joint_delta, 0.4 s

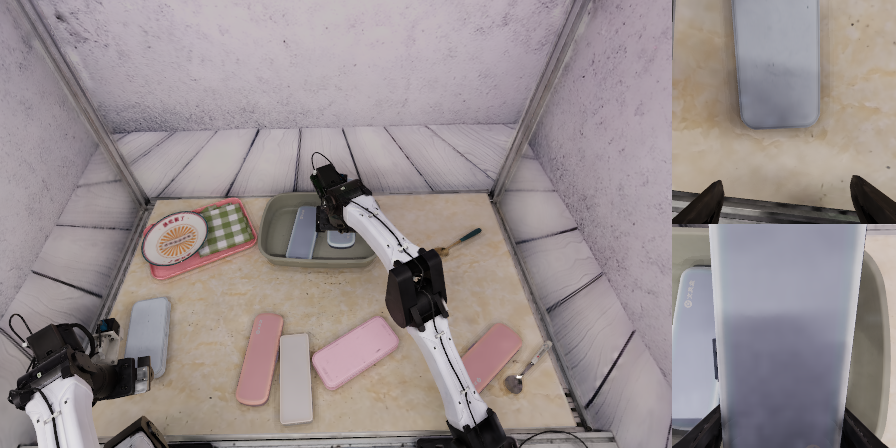R joints 29 145 142 -64 14 28, 532 -67 120, 47 -3 -88, -5 -100 1, 75. L joints 40 47 33 -60 9 27, 141 388 100, 32 6 -94, 19 -98 1, 89. Camera -120 -50 890, 65 0 -76, -2 -100 -1

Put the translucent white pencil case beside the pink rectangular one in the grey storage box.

R494555512506476503459 L486572426655498481501
